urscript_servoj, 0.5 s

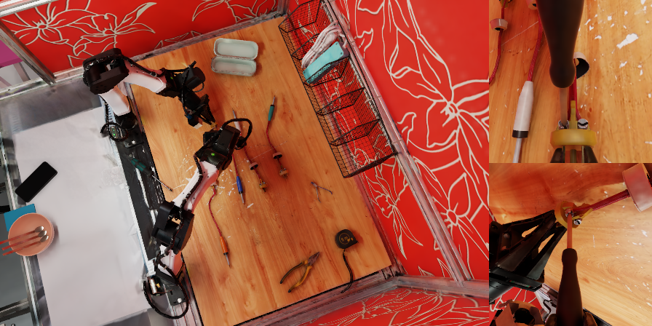R joints 46 115 88 -31 -34 68, 278 107 117, -8 70 -71, -26 -70 -66, 18. L joints 1 90 32 1 43 88, 306 193 45, 42 -68 -60, -84 -4 -54, 14. Camera 246 -350 1400, 9 24 -97, 94 -33 1
servoj([0.7963, 2.0093, 1.5317, -0.5492, -0.5868, 1.1909]) # right
rq_move(206) # right
servoj([0.0209, 1.5641, 0.5515, 0.0132, 0.7492, 1.5431]) # left
rq_move(217) # left

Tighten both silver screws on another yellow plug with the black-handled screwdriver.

servoj([0.7944, 1.8955, 1.1540, 0.0695, -0.6020, 1.8664]) # right
rq_move(243) # right
servoj([0.0223, 1.5666, 0.5602, 0.0043, 0.7567, 1.5510]) # left
rq_move(255) # left
